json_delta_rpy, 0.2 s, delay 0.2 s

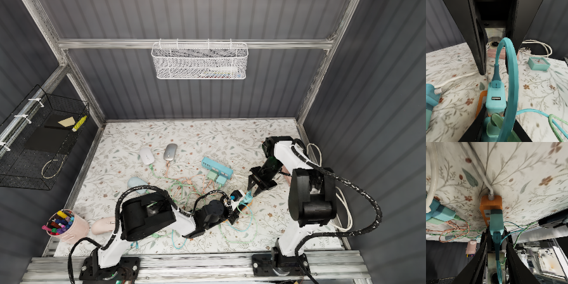R 245 -227 110, -28 42 -86, -84 -54 1, 33. L 223 -191 56, 50 -83 -26, -85 -52 0, 25. Camera -124 -63 885, 63 -1 -78, -2 -100 0

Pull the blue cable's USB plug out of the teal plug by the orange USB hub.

{"right": {"position": {"x": -1.5, "y": 2.0, "z": -5.1}, "rotation": {"roll": 0.0, "pitch": 0.0, "yaw": 0.2}, "grip": 0.28}, "left": {"position": {"x": -0.8, "y": 0.0, "z": 0.1}, "rotation": {"roll": 0.2, "pitch": 0.1, "yaw": -0.2}, "grip": 0.00}}
